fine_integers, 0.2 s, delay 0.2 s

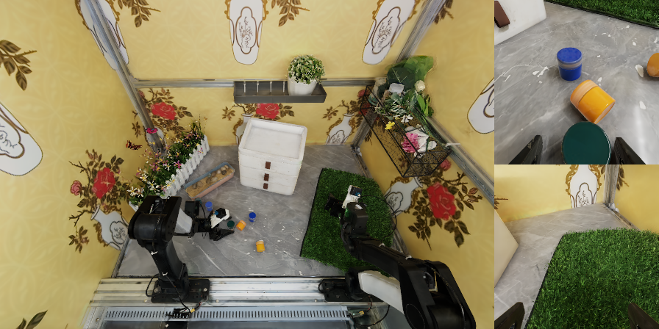R 319 -331 114, 92 -21 -34, -25 -96 -9, 93. L 250 144 17, 19 -89 -42, -98 -21 1, 62. Camera -129 59 875, 65 1 -76, 0 -100 -1
31898,-33094,11418,24842,-4070,17585,9340,24974,14429,1674,17078,-13683,10871,6226

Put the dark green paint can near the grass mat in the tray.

31899,-33095,11422,24840,-4070,17586,9340,25070,14425,1690,17060,-13717,10922,5816
